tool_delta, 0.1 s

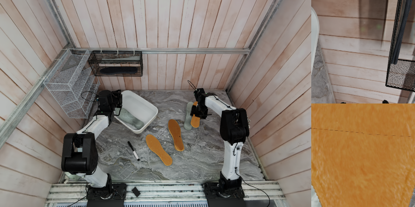R 284 839 569, 0 99 16, 96 5 -29, 57. L -228 652 622, 15 28 95, 0 -96 28, 31. Camera 892, 0 77 64, 100 0 0

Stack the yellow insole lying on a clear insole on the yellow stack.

R484488471501503492459 L470496475491487504501
